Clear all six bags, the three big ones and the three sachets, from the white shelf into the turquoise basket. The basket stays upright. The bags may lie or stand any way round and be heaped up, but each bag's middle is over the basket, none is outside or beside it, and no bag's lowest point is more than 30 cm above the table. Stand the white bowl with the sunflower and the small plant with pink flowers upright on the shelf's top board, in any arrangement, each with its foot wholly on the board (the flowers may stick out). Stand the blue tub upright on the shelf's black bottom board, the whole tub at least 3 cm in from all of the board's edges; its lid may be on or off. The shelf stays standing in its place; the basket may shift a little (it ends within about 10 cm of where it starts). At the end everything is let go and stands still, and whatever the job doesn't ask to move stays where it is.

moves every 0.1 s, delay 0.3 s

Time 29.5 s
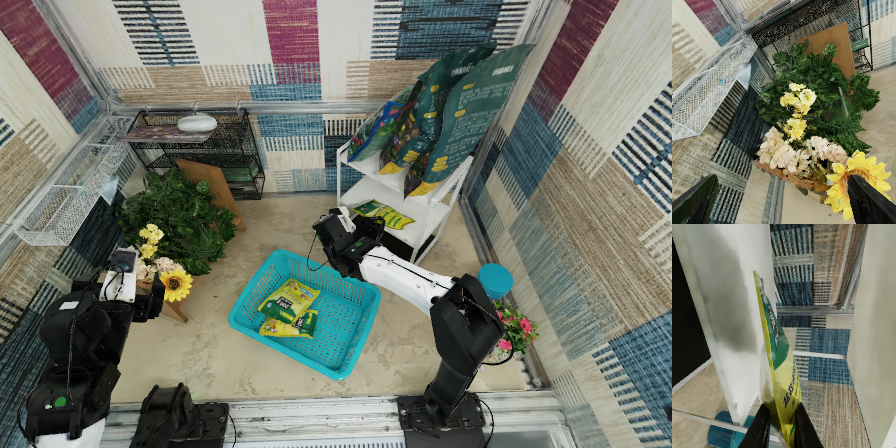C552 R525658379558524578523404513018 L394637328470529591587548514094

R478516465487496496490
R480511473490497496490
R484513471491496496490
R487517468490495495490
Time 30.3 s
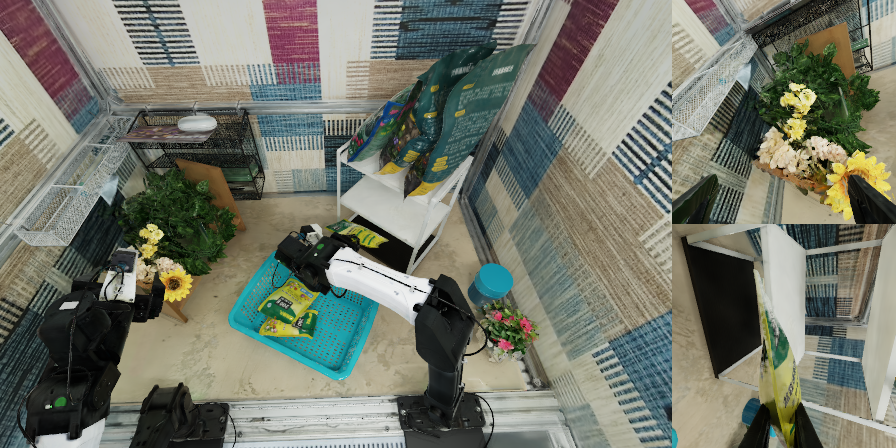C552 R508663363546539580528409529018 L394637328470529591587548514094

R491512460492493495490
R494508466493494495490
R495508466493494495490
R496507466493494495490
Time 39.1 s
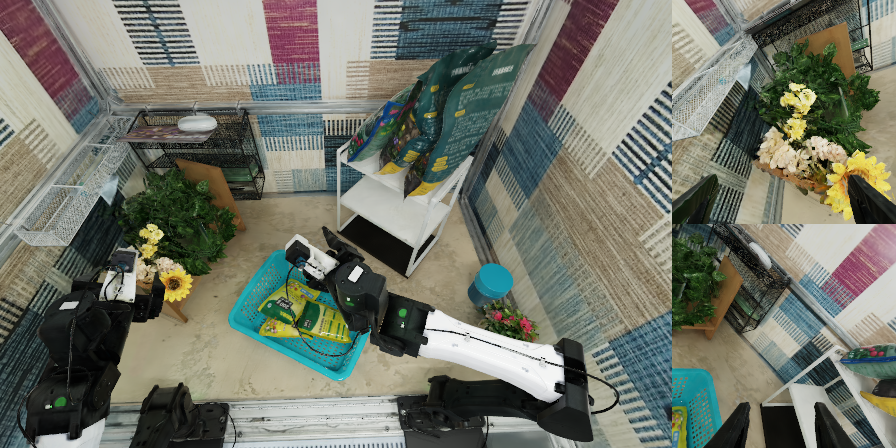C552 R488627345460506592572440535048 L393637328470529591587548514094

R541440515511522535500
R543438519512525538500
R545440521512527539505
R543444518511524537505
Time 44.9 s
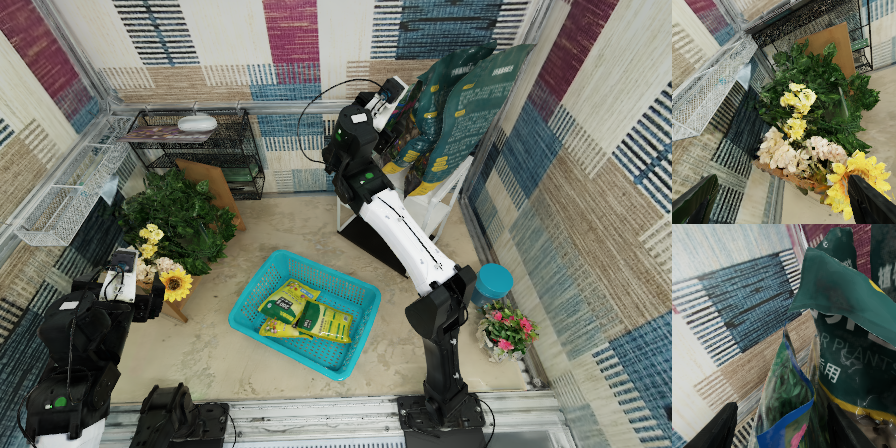C552 R529588401563490577574539445064 L393637328470529591587548514094

R497512516
R498512517
R499514518
R499515519
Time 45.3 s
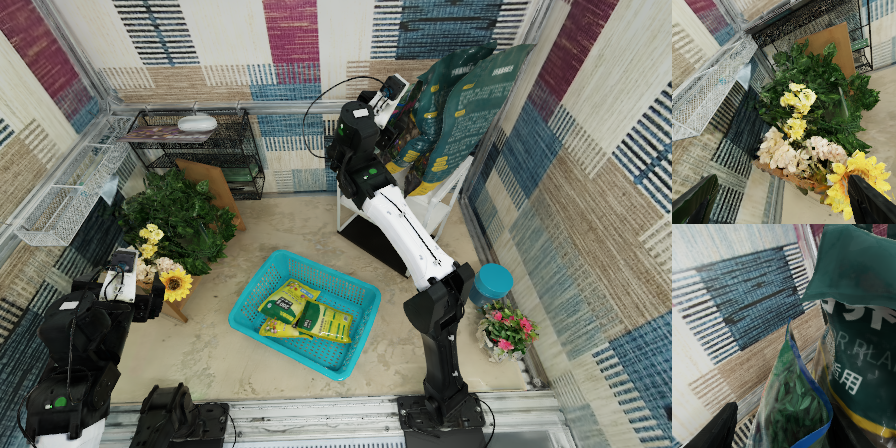C552 R531589404562490578575538446064 L393637328470529591587548514094

R499515518
R499515515
R498514513
R498514511
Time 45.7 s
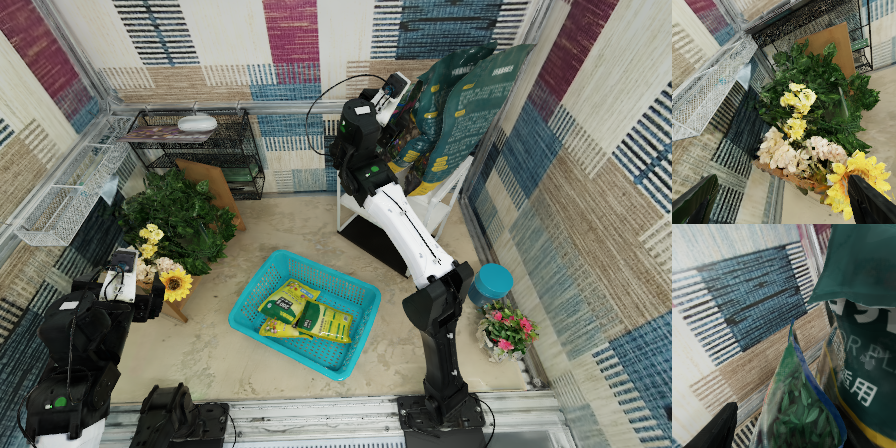C552 R532589406561489579575538447064 L393637328470529591587548514094

R497513511
R497513511
R497513511
R498513509
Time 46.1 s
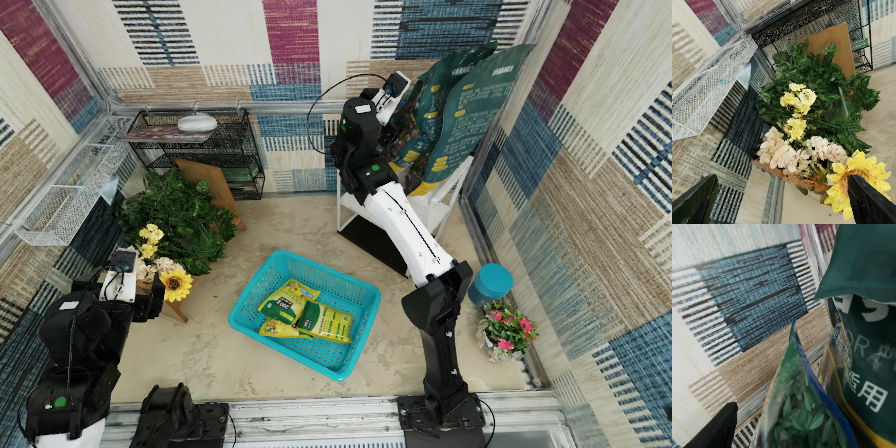C552 R532589407561490579576538447064 L393637328470529591587548514094

R499512507
R500510506
R500508504
R501505503
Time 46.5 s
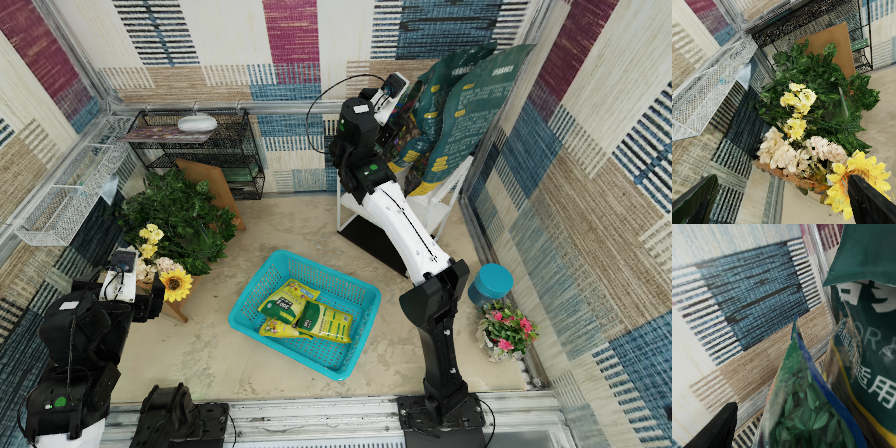C552 R531590408561490579575539447065 L393637328470529591587548514094

R502503501
R502501500
hold
hold
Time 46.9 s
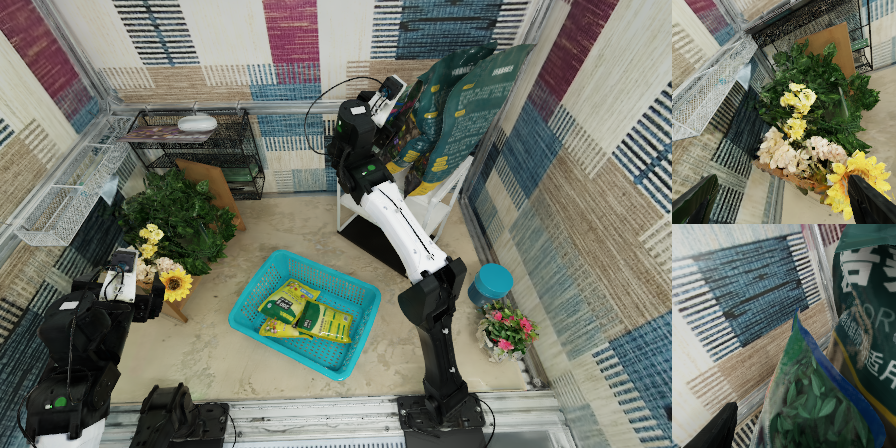C552 R531592409562490578575538446065 L393637328470529591587548514094

hold
hold
hold
R501498499500500500460
R501498499500500500460
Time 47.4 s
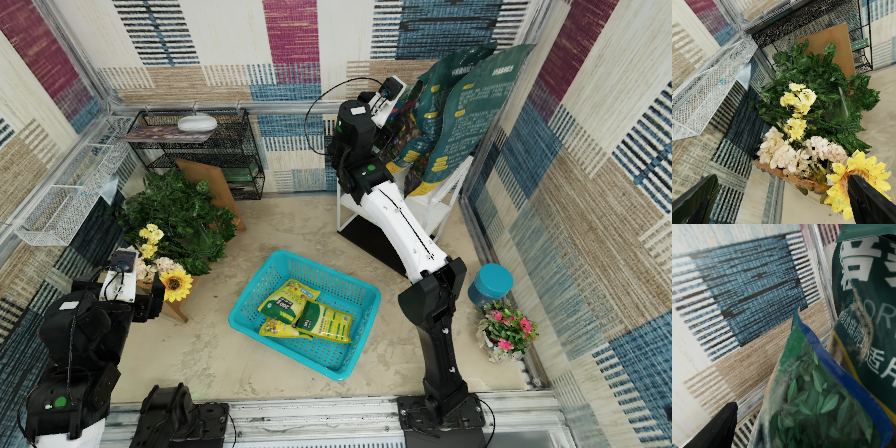C552 R531593409562491578575538445065 L393637328470529591587548514094

R500497499501500500460
R499496498501500500465
R499496498501500500466
R499496498501500500466
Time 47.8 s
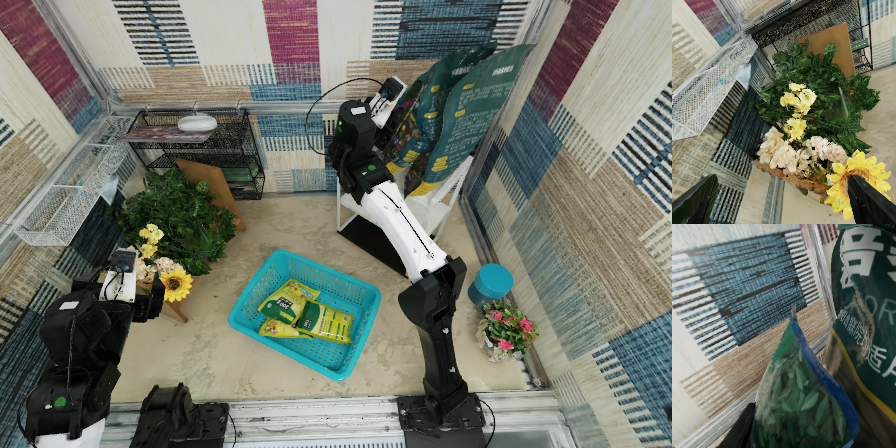C552 R531593410562491578575537445034 L393637328470529591587548514094

R499496498501500500466
R500496498
R500496498
R500496498
R500496498
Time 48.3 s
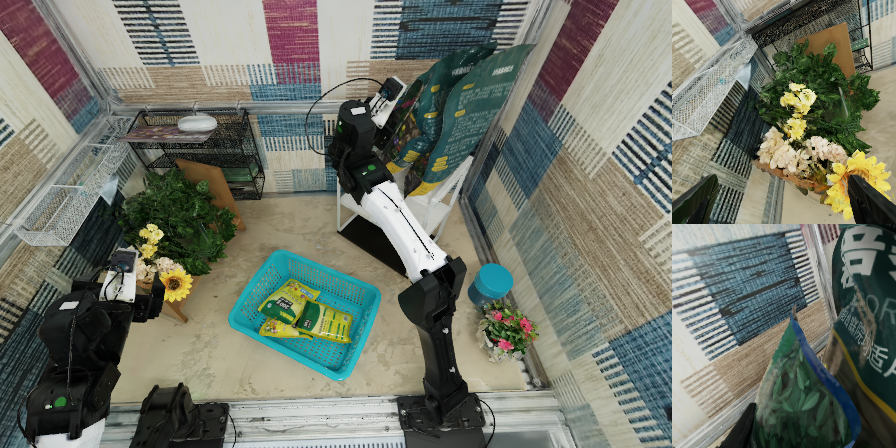C552 R531593410562491578575537445034 L393637328470529591587548514094

R500496498
R500496498
R500496498
R500497498
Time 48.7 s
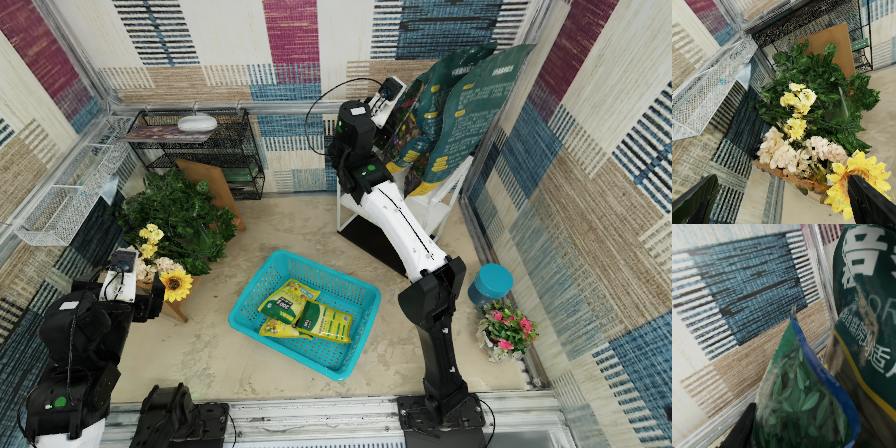C552 R531593410562491578575537445034 L393637328470529591587548514094

R500497498
R500497498
R500497498
R500497498
R501497498
R499488496504500499490
R496479494508500496490
R494468491512500493490
R491458488518498493490
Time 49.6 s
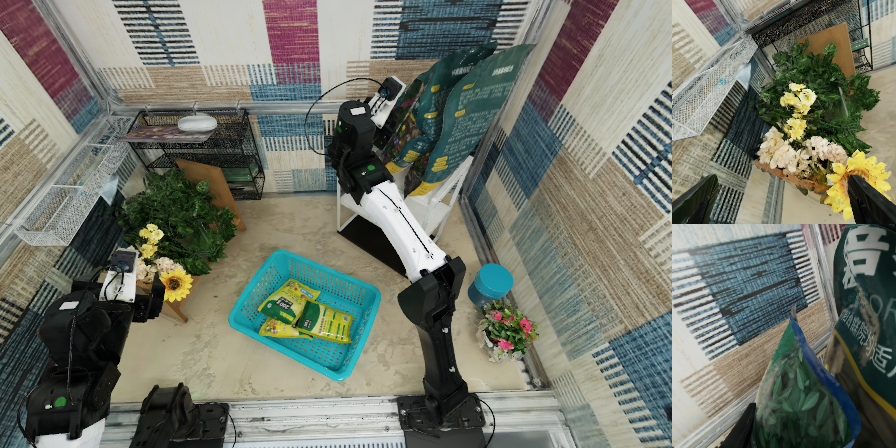C552 R531593410562491578575536444034 L393637328470529591587548514094

R485448480520495494490
R481442474522491494490
R475442466519484497490
R472442460516478500490
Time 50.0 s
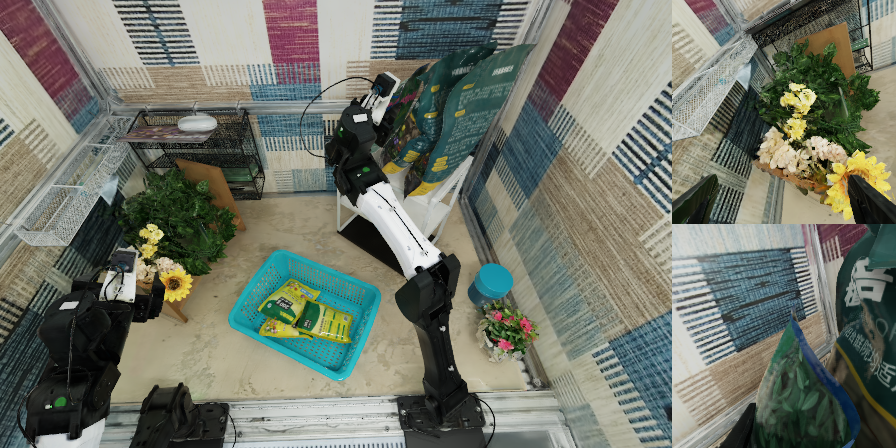C552 R530589409564482575576529442034 L393637328470529591587548514094

R474445459514477502490
R477441453512475504490
R480438450512473506490
R482444454511474506490
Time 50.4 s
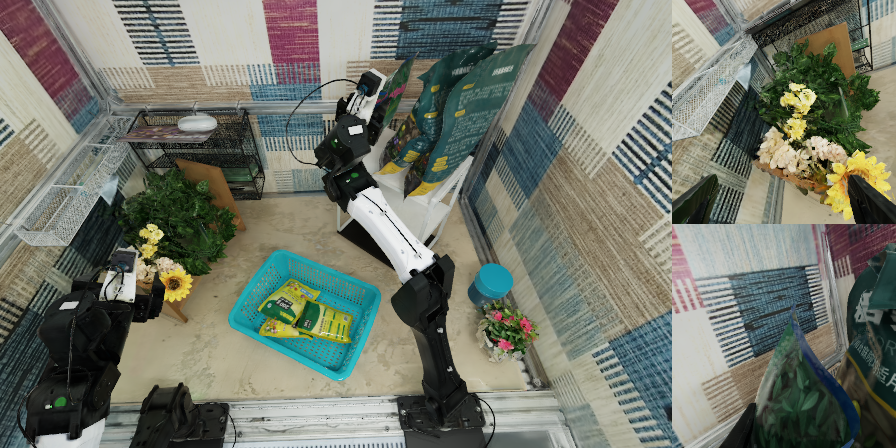C552 R519584403554478581583527452034 L393637328470529591587548514094

R482452453510474507490
R482460452508473507490
R482467454507474507490
R491472451507476508490
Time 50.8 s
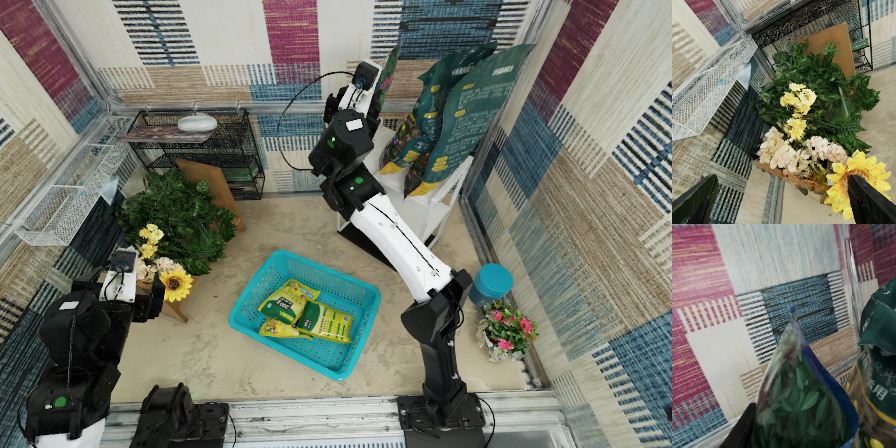C552 R515574392542477588589531466034 L393637328470529591587548514094

R502475447509478510490
R510478443509480512490
R512475454510484513490
R514472453511485515490
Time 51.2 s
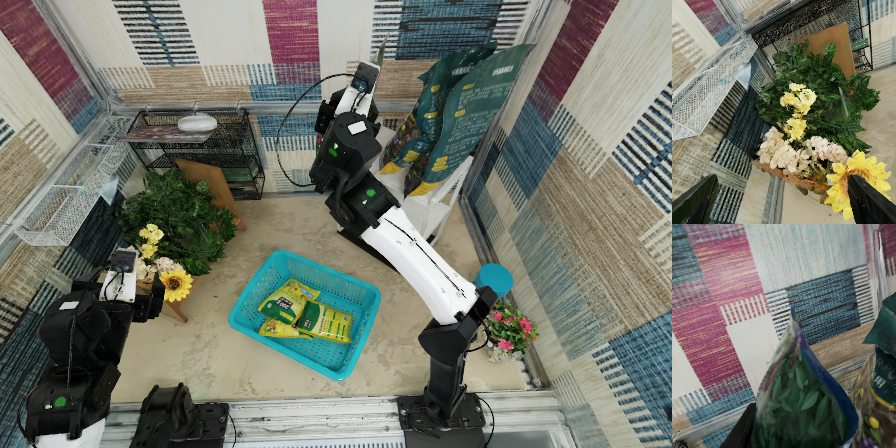C552 R509573381526480595594529481034 L393637328470529591587548514094

R514476452510484515490
R513482447509483514490
R511479457509485514490
R514478457509486515490
